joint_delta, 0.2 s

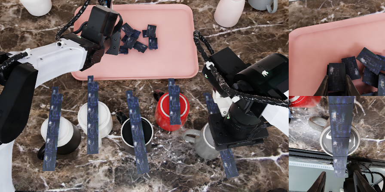R joints 32 79 70 -90 -3 22, 152 -199 165, -16 -3 -99, 18 -98 0, 47. L joints -27 125 80 -5 -15 -13, 503 98 34, 68 -6 -73, -13 -99 -5, 26. Camera 5 -9 787, 38 -1 -93, 1 -100 2

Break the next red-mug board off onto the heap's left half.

R501497497498500500501 L500508501538523505474
